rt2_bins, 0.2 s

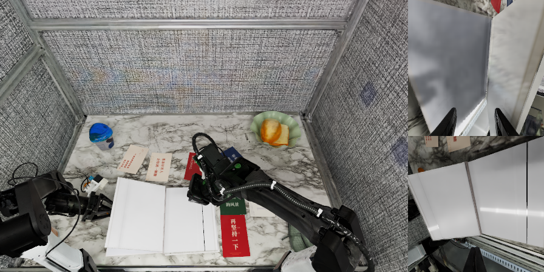R 202 -13 187, 7 55 -83, -15 -82 -55, 0. L 200 259 99, 5 -86 -52, 4 -51 86, 44. Camera -124 -53 888, 64 0 -77, 0 -100 0

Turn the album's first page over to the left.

0 129 119 127 123 128 125 255 127 134 122 128 128 128 133
